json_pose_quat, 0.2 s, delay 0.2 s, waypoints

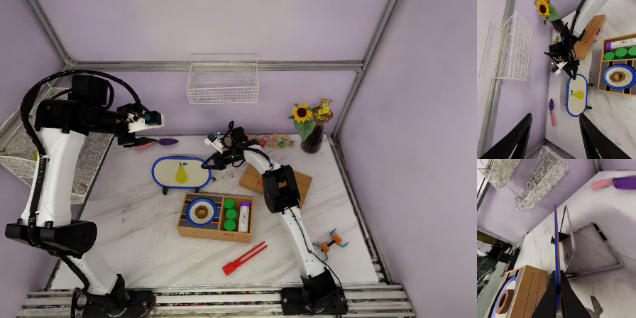R 479 64 99, -18 94 -29, 79 -4 -62, 5. L 385 177 398, 51 -54 -67, -81 -5 -58, 64. Camera -125 -61 881, 63 -2 -77, -2 -100 0
{"right": {"position": [0.479, 0.064, 0.099], "rotation": [0.560, -0.695, -0.405, -0.198], "gripper": 0.005}, "left": {"position": [0.385, 0.177, 0.398], "rotation": [0.015, -0.598, 0.689, -0.408], "gripper": 0.064}}

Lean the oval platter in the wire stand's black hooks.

{"right": {"position": [0.480, 0.062, 0.102], "rotation": [0.555, -0.698, -0.404, -0.204], "gripper": 0.000}, "left": {"position": [0.386, 0.177, 0.398], "rotation": [0.017, -0.603, 0.684, -0.411], "gripper": 0.065}}
